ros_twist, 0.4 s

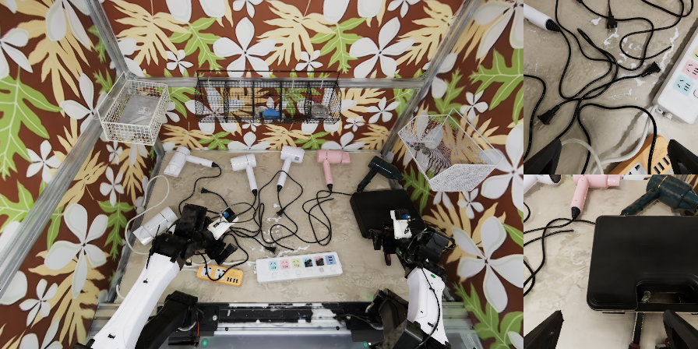R 248 -374 111, 80 7 -60, 8 -100 0, 95. L 208 183 147, 38 -47 -79, -77 -64 1, 95. Camera -108 68 887, 62 -1 -78, -1 -100 0

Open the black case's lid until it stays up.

right_twist: {linear: {x: 0.000, y: 0.001, z: -0.001}, angular: {x: 0.01, y: 0.00, z: 0.00}}
right_gripper: {position: 0.096}
left_twist: {linear: {x: 0.001, y: 0.000, z: 0.000}, angular: {x: 0.00, y: 0.00, z: 0.00}}
left_gripper: {position: 0.096}
